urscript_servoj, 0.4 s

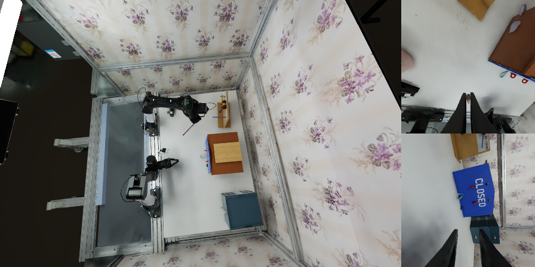R joints 84 107 25 53 75 -49, 187 -25 93, 98 15 -12, 14 -20 97, 33. L joints -9 103 99 -77 6 -35, 355 231 192, 14 -13 -98, 43 -89 18, 6. Camera 352 -168 1279, 3 27 -96, 99 -11 0
servoj([1.4717, 1.8755, 0.4403, 0.9314, 1.3003, -0.8582]) # right
rq_move(161) # right
servoj([-0.1565, 1.7974, 1.7207, -1.3394, 0.1055, -0.6180]) # left
rq_move(238) # left

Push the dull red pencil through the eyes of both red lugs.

servoj([1.4711, 1.8727, 0.4419, 0.9562, 1.3232, -0.8587]) # right
rq_move(162) # right
servoj([-0.2690, 1.8872, 1.6810, -1.3106, 0.2436, -0.9298]) # left
rq_move(255) # left
